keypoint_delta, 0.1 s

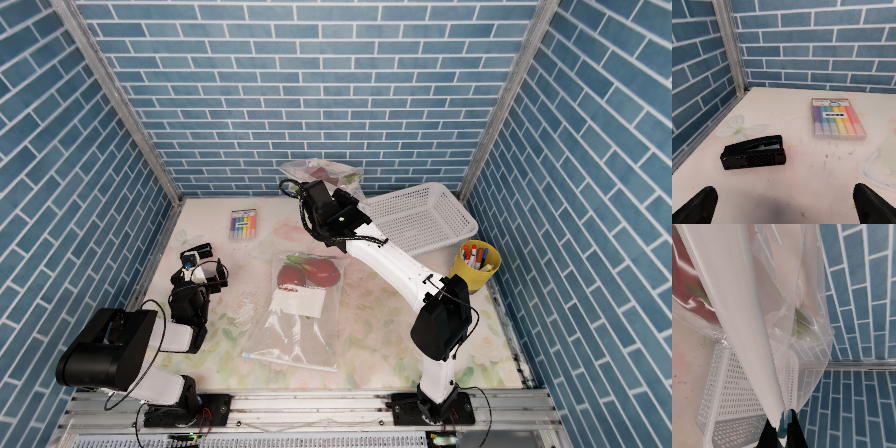R 32 582 567, 30 40 86, 43 -87 26, 7. L -398 774 481, -24 17 96, 97 5 23, 94. Camera 889, 0 77 64, 100 0 0

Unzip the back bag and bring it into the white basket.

R534486492526489494521501488 L500500500
